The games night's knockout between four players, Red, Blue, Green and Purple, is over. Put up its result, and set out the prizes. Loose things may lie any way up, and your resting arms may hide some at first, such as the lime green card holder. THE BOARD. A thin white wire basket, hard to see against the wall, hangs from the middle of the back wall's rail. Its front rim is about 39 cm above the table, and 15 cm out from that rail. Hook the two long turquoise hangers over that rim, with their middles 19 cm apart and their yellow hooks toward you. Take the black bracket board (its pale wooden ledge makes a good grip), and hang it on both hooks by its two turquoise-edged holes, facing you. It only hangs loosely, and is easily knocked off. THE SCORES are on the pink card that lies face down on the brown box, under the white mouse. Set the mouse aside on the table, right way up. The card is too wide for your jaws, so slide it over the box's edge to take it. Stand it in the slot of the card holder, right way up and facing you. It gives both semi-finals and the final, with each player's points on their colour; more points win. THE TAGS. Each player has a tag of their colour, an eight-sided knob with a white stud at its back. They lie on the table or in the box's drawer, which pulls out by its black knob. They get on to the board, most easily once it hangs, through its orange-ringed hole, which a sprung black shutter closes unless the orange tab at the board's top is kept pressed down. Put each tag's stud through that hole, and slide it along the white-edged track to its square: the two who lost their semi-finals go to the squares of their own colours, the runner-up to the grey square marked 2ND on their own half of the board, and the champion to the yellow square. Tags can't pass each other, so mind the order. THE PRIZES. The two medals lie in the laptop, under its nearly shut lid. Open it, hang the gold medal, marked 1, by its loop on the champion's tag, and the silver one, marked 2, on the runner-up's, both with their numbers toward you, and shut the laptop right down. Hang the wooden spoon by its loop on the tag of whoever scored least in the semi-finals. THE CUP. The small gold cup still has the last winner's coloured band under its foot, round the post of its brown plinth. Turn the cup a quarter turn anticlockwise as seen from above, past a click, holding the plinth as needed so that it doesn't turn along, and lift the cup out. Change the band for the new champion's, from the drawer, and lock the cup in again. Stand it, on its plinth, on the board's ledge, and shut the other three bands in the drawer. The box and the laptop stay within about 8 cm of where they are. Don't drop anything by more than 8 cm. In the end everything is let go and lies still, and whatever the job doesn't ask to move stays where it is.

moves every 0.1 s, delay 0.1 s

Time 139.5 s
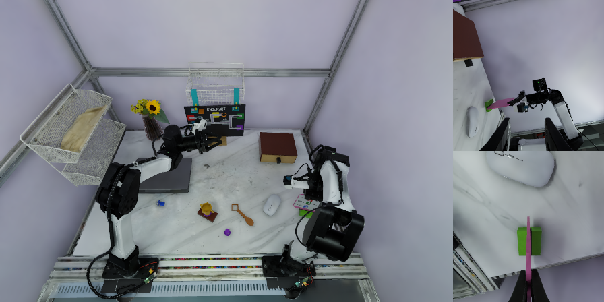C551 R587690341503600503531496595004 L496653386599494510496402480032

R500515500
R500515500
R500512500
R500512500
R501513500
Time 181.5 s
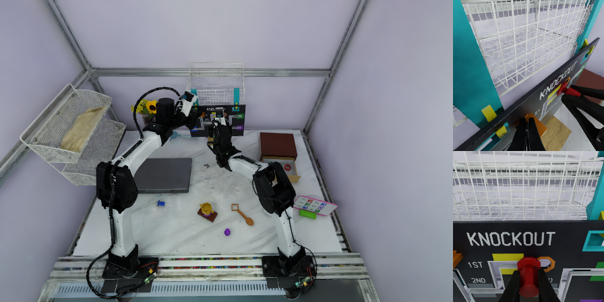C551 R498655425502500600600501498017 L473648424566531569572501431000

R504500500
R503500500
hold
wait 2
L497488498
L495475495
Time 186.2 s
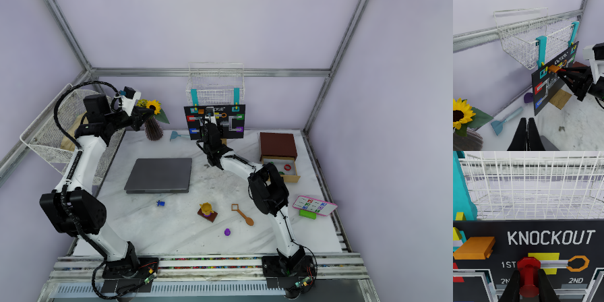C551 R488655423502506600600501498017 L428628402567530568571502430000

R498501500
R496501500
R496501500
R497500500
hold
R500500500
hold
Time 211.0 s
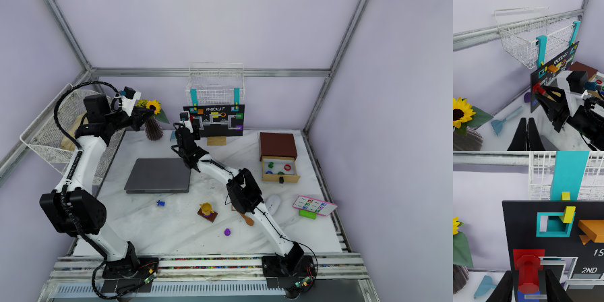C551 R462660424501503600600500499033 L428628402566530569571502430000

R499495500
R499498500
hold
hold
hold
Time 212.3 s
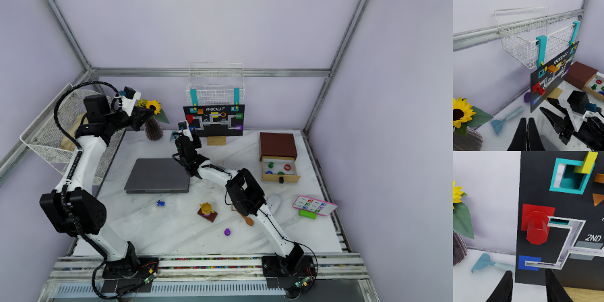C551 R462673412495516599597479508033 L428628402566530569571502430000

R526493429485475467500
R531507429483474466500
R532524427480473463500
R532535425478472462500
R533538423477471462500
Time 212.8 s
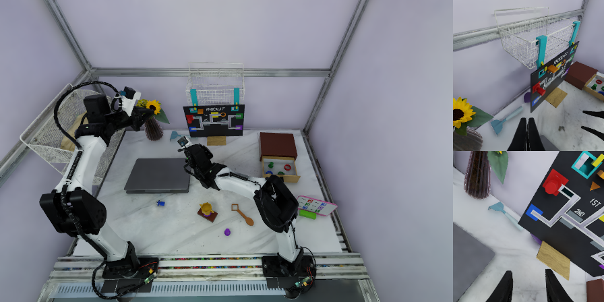C551 R473673387478541589574448542033 L428628402566530569571502430000

R536536421477471464505
R538534421476470466505
R540533420476470468500
R542534419475470468500
R543535418474470469500
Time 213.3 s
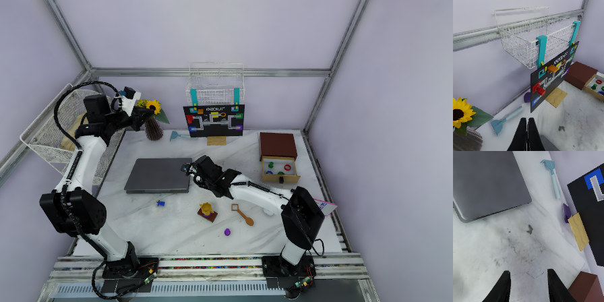C551 R483683362474571566531442575038 L428628402566530569571502430000

R543534417474470470500
R544534418473471472500
R545532417473471473500
R544531420473473475500
R543529422473474477500
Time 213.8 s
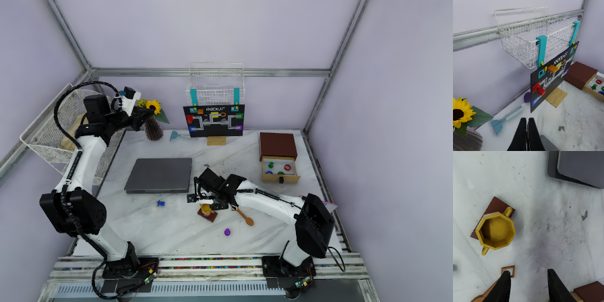C551 R492694337482592535486462592038 L428628402566530569571502430000

R539526431476478480500
R535523439478481483500
R531522452482486486500
R530524460484490487500
R526519471488494489500
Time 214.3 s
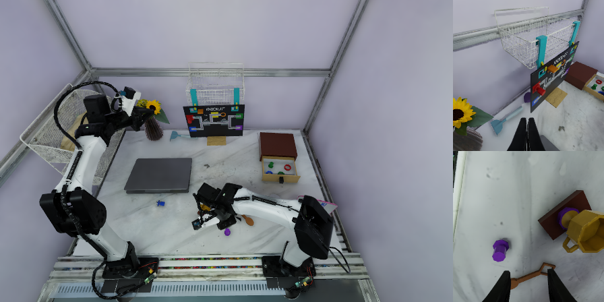C551 R497702320492599514461484591038 L428628402566530569571502430000

R522513478491497491500
R519507482493498493500
R518505484493499494500
R519505484493499494500
R519505484493499494500
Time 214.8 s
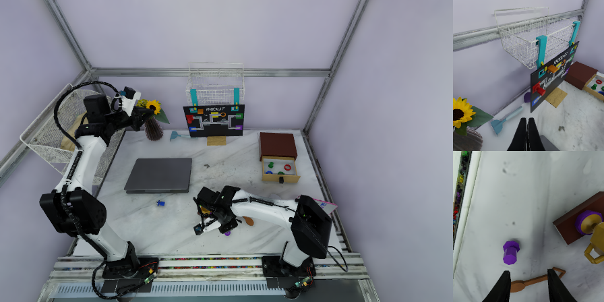C551 R499705318495599510458488590038 L428628402566530569571502430000

R517504487494499495500
R511500491496500497500
R505498495
R502497499
R501497500
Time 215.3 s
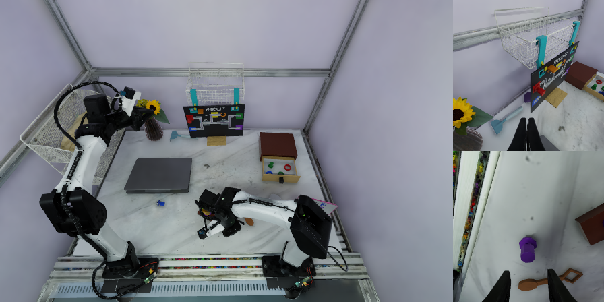C551 R503706314500600505457496590038 L428628402566530569571502430000

hold
hold
hold
hold
R500509501501498500500
R500516501501497500500
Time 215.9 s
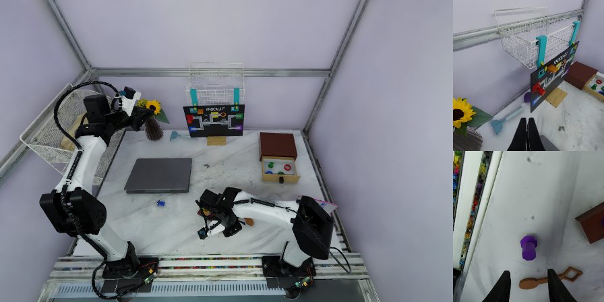C551 R504706314500600505457496590038 L428628402566530569571502430000

R499520501501496501500
R495515503501497502500
R493513505502497502500
R492512505502497502500
R494514504501497501500
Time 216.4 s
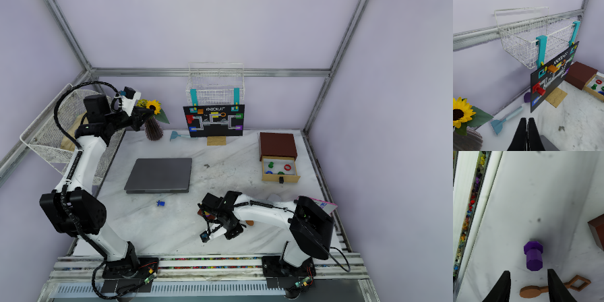C551 R504711313499600505455495589038 L428628402566530569571502430000

R496515503501497500500
R496515503500497500500
R497515503500497500500
R496514503
R496511502
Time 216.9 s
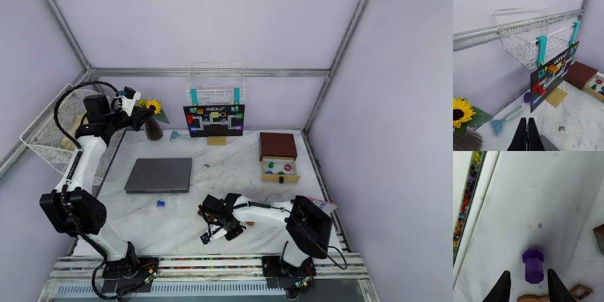C551 R504714313499600505452495588038 L428628402566530569571502430000

R496509502
R496507502
R497506502
R497506502
R498506501
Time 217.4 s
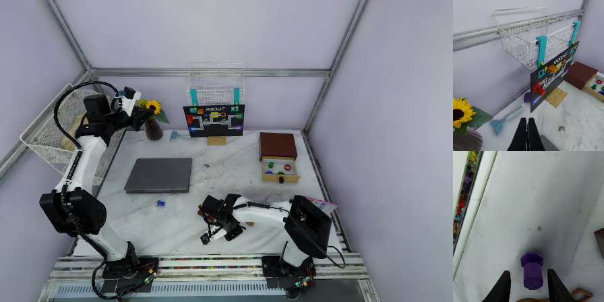C551 R504716313498600505451495587038 L428628402566530569571502430000

R498505501
R498503501
hold
hold
hold
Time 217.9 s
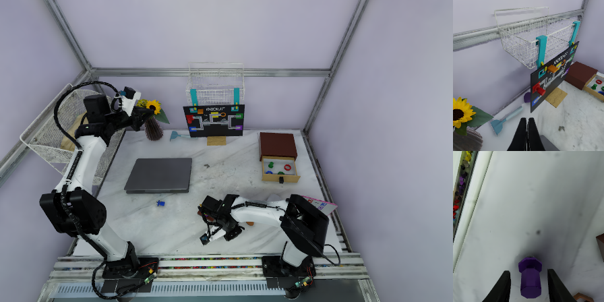C551 R503717314499600505451495587038 L428628402566530569571502430000

R500500500500500500462
R500500500500500500462
R501500500500500500484
R500500500500500499484
R500500500500500500484
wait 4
R503485500500500499490
R505470500501501497490
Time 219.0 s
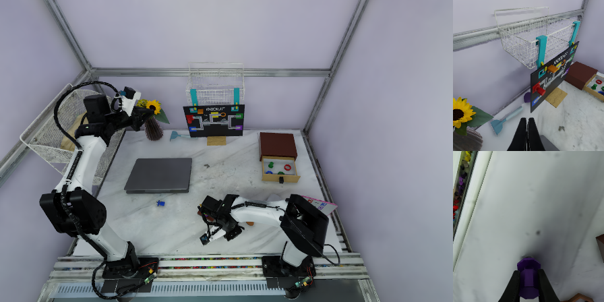C551 R503717314499600505451495587017 L428628402566530569571502430000

R497450517509507504490
R486435536518514512490
R486433554526523521490
R489438565530530525490
R493446571531535528490
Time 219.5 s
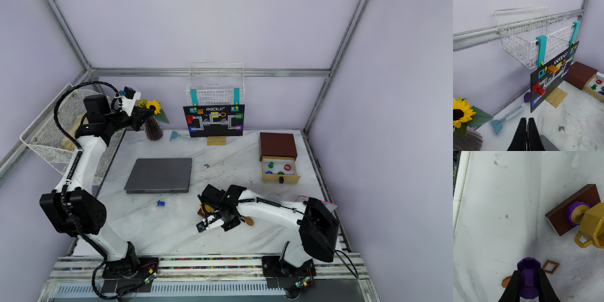C551 R501698325487596523467474591017 L428628402566530569571502430000

R491448574532536530490
R491450575532537533490
R492449575532538535490
R493445575532538538490
R494440575533538540490
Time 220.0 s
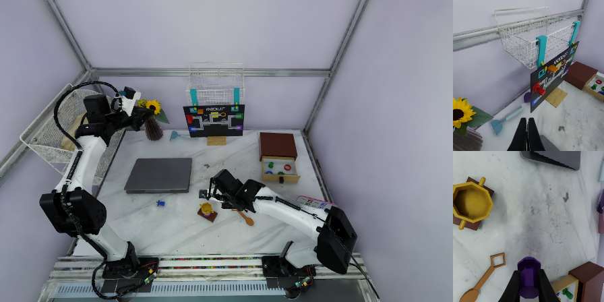C551 R501685350478576561518442580017 L428628402566530569571502430000

R495437573533538542490 L497498503501498500500
R497436571533538544490 L494496506502496500500
R499440569532537545490 L508498511502495500500
R503445566531536545490 L521500515502495500500
R505446563531535545490 L539504519501495500500
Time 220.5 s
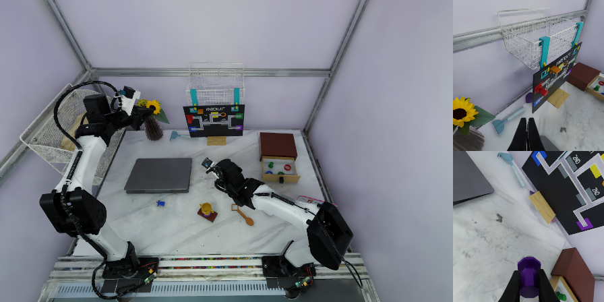C551 R501672374485544589569440541017 L429628403564529571573503432000

R507444561531534546490 L552509521500496500500
R507441559532533547490 L557515526499496499500
R507434559534532549490 L557521530498496499500
R503438559533529546490 L558523533498496499500
R500448557530525542490 L560518532499498500500
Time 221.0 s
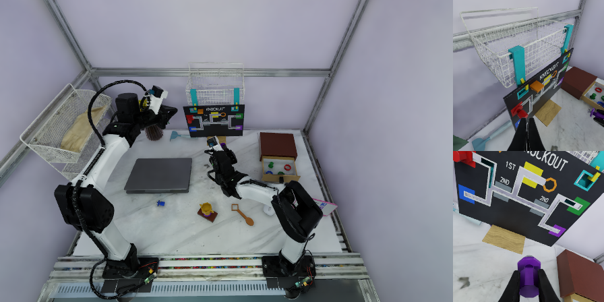C551 R501666396507516599595468498017 L456633408566532568571501430000

R501457552524519533490 L549510534
R503462548519514526490 L537506536503498499500
R508463538515510520490 L517506537503497499500
R510464532513508516490 L505508537503496499500
R508472518510505512490 L499506527502496499500
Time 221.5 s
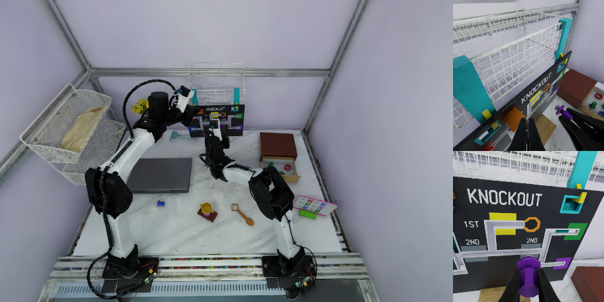C551 R499661414520503598598491480017 L472637417568532566569501428000

R505479508508504509490 L497503518502497499500
R503484502506503507490 L496500512502498499500
R502485501506502507490 L496497510502498499500
R502484501506502507490 L497498510502498500500
R502484500506502507490 L498500510
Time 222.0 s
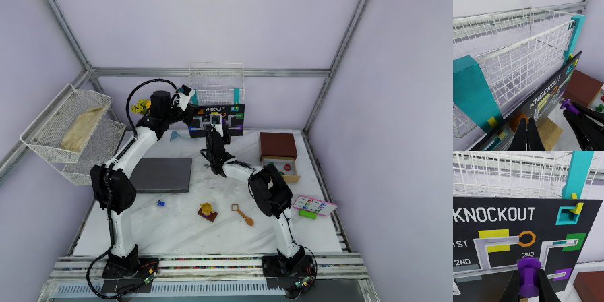C551 R500659417522501597597495478017 L472638421567531567570502429000

R502485500506502507490 L498503508
R502489500505502505490 L498505506
R501493500503501503490 L499504503
L500501501
L500499500
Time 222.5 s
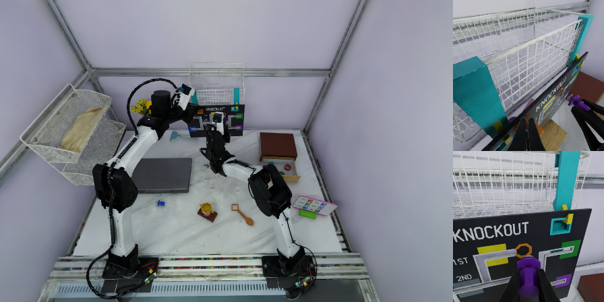C551 R501655417524497597597502476017 L472639423566531568571502430000

hold
hold
R501502502 L502506501
R501502505499499499490 L503512502499499499500
R501501506499498499490 L503519502
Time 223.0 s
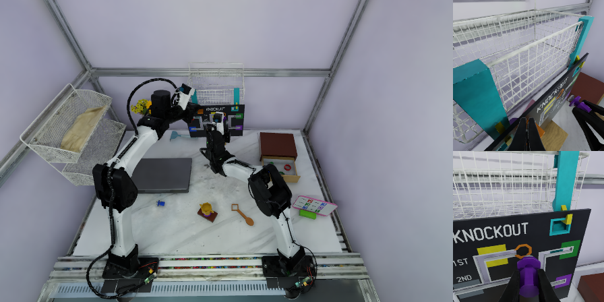C551 R501655418525497597597503475017 L472638423566529569572503430000

R503501507 L503526501
R502502507498497499490 L503522500
R501502506498497499490 L503515499
R499503505498497499490 L502512499
R499503505498497499490 L502515498
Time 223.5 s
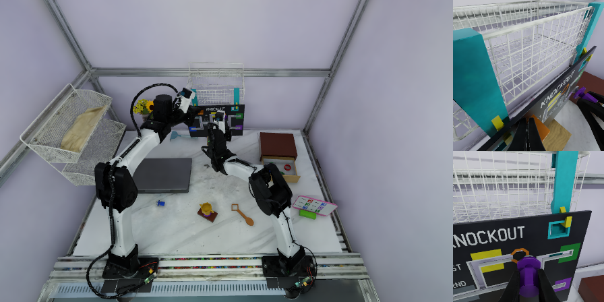C551 R502654419524497597597504476017 L472644424566529570572502431000

R499503505498497499490 L502516497
R500503505498497498490 L502514497
R500504506497497498490 L501512497
R500504507497497498490 L501511496497500501500
R500504506498497498490 L502511496497500501500
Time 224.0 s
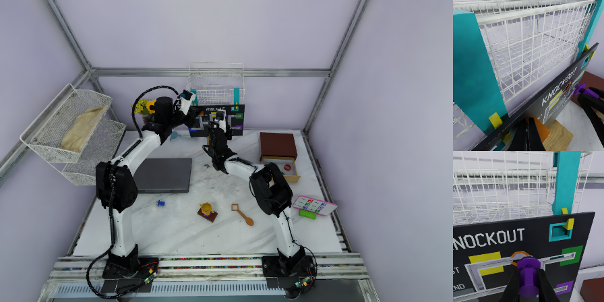C551 R503654421523497597597504478017 L472645425566528570572503431000

R499504504498497498490 L502511496496501501500
R499505502498498498490 L500509496496500501500
R498505502498498498490 L500505497
R498505501498498498490 L500505497
R499505501498498498490 L500504497
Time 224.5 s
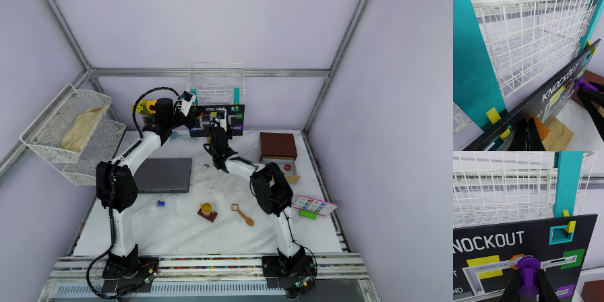C551 R503654422521497598598504479017 L472647425565529570572502431000

R499505501 L500503497
R500504501 L500503497
R500503500 L500503497
R501503500 L500503497
R500502500 L501503498
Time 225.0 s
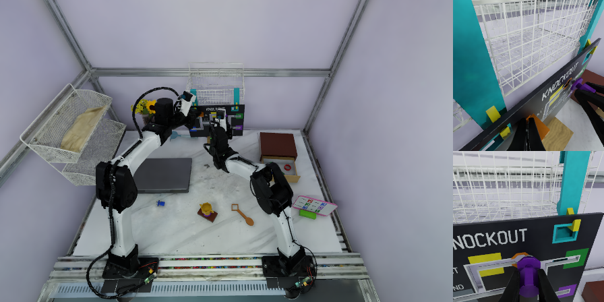C551 R503655422520498598598502480017 L472647424565530570573502431000

L501503499
L501503499
L501502499
L501502500
L501502500
L501502500
L501502500
L501502500
L501502500
L501502500
L501502500
hold
L501502500
L501502500
L501502500
R499501500
hold
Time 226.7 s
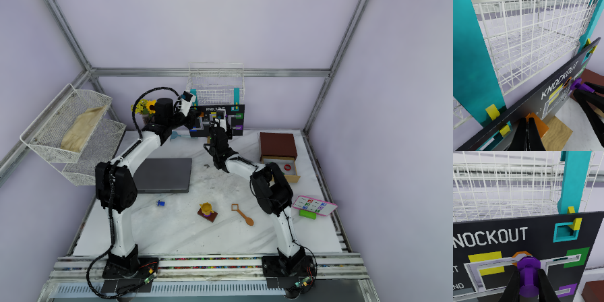C551 R503655422520498598598502480017 L472648424565530570573502431000

hold
hold
R499498500
R499498500
R499498500
R500498500
R500498500
R500498500
hold
hold
R500498500
R500498500
R500498500
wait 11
R500498500
R500498500
R500498500
R500498500
R500498500
hold
hold
R497500500500497500490
R494500501500495500490
R494501501500495500490
R493501501500494500490
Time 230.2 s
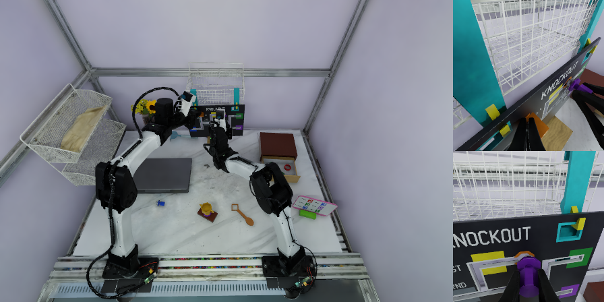C551 R502655422518498598598502482017 L472648424565530570573502432000

R493501501500494500490
R494501502500494500490
R497501503500495500490
R497501502500495500490
R496501502500495500490
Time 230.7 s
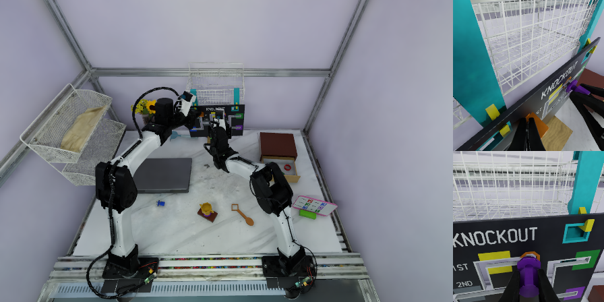C551 R500655423514498599599502486017 L472648424565530570573502431000

R496501500500496500490
R496501499500497500490
R496501499
R496501499
R497501499
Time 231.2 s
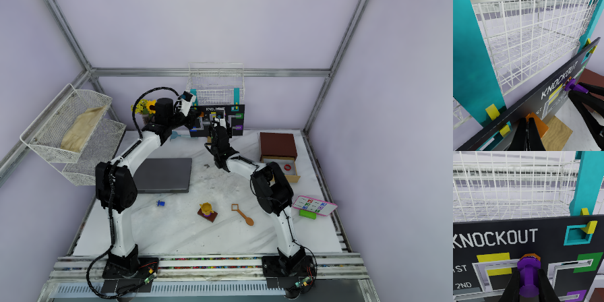C551 R500655424513498599599502487017 L472648424565530570573502431000

R498501499
R498501499
R498501499
R498501499
R498501499
R499501499
R499501499
R498501499
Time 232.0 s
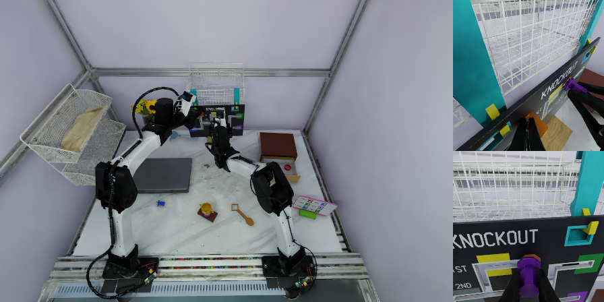C551 R500655424512498599599502488017 L472648424565530570573502431000

R499501499
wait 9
R498500501499498499490
R498500503499496499490
R495500503499495499490
R492500502499494499490
R492500501500494499490
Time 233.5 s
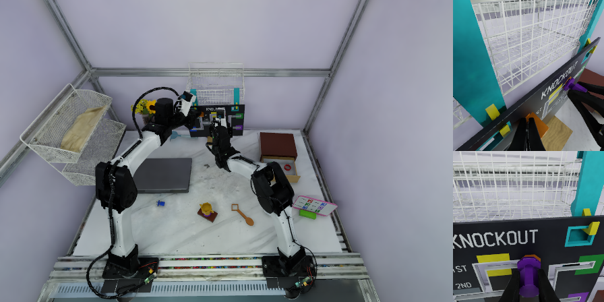C551 R501655424510498599599502490017 L472648424565530570573502432000

R493500501500495500490
R493500501500495500490
R493500501500495500490
R493500501500496500490
R493500501500496499490
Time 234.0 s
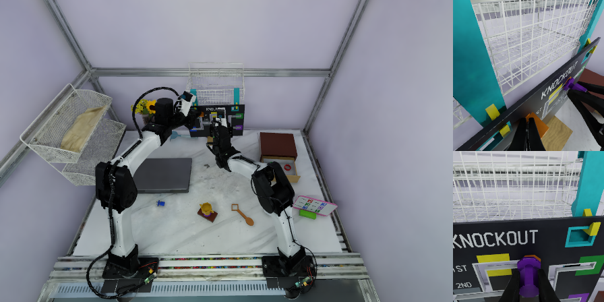C551 R501655424509498600600502491017 L472648424565530570573502432000

R493500501500496499490
R493500501500496499490
R494500500
R503499500500503500490
R507499501500505500490
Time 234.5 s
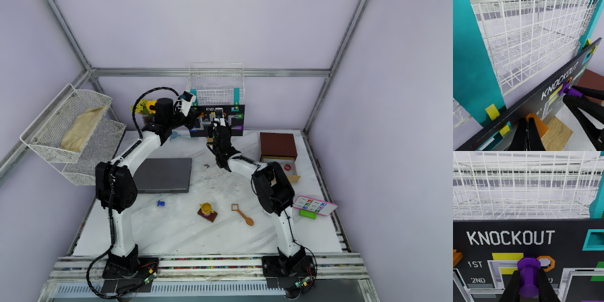C551 R497655425501498600600501499017 L472648424565530570573502431000

R507499501500505500490
R507499501500505500490
R506499501500504500490
R505499501500504500490
R505499501
R505499502
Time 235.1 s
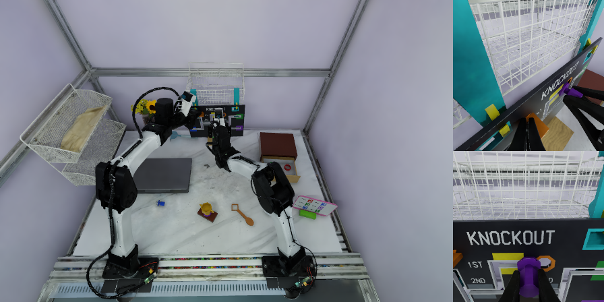C551 R497655424503499600600501497017 L472648424565530570573501431000

R505499502
R505499502
R505499502
R504499502
R503499502
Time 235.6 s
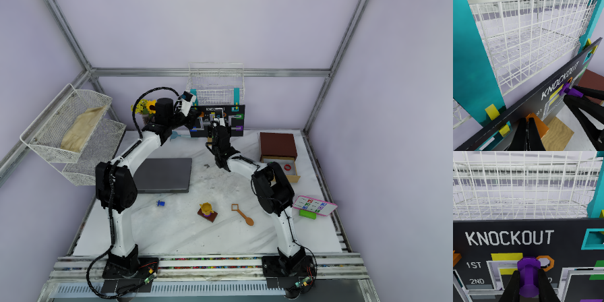C551 R497655424504499600600501496017 L472647424565530570573501431000

R502499501
R502499501
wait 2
L497488498
L495475496
L483469490
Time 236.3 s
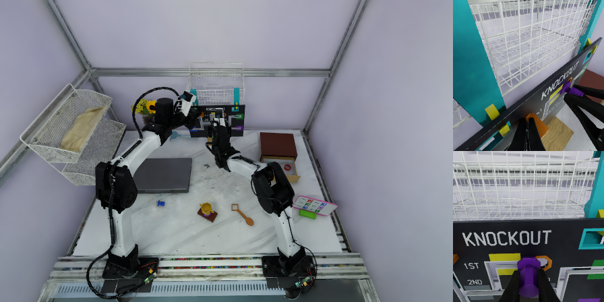C551 R498655424505499600600501495017 L472648424565532569573501431000

L471464485
L471462484505501499500
R497500498497497500490 L462459480506501499500
R495501496494496500490 L458454478509501499500
R494501494491495499490 L460444476513502498500
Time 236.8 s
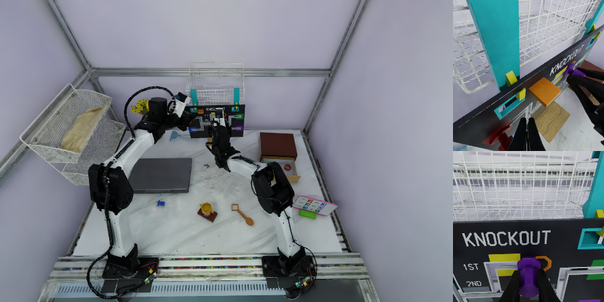C551 R498655424505499600600501495017 L462653419564543564573492432000

R495501494492496499490 L473434481518503497500
R497501494493496499490 L487431486520503497500
R494501495494496499490 L484433485520504498500
R491502495495496499490 L474436480519504498500
R488502495495496499490 L467435477518504498500
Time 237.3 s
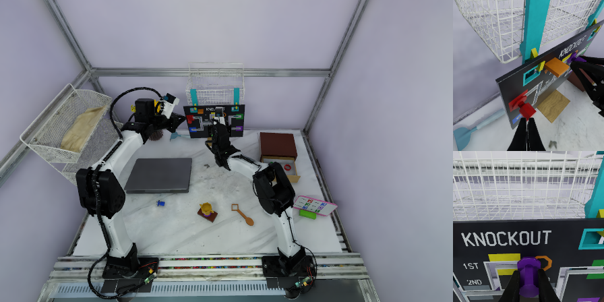C551 R498655424505503600600501495017 L454650415565543563572490432000

R489502495496497499490 L471435482519502498500
R486502495496497500490 L472433480520503499500
R484502495497496500490 L471437477519504500500
R484502496497497500490 L468439474518504500500
R485503497498497501490 L465439475518503500500
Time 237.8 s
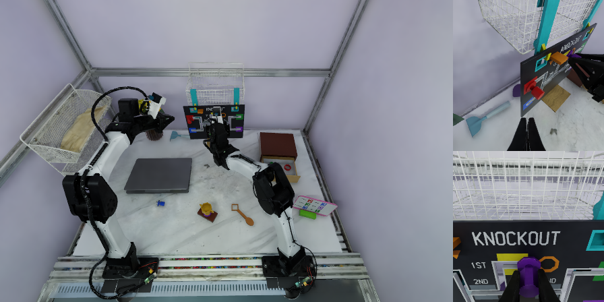C551 R495655424503505600600499497017 L440645410565542563573489432000

R486503498498497501490 L470441477518503500500
R487503497498498501490 L479443478518504501500
R488503498 L485446480518505501500
R489503497 L487447482518504502500
R490503498 L489445483519503502500
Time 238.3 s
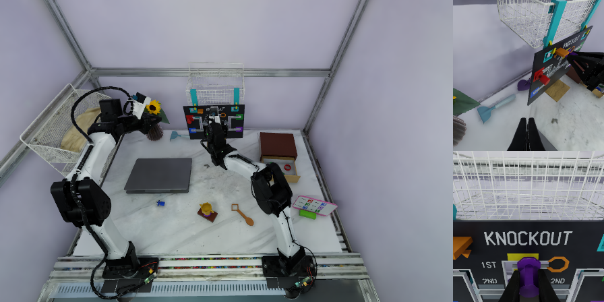C551 R492655424503505600600499497017 L430643406566541563572487432000

R491503497 L490444485520503502500
R489503498 L494443486520503502500
R486503497 L497445488520503503500
R484503497498497501490 L498446490520502503500
R486503497498497501490 L499446490520502503500
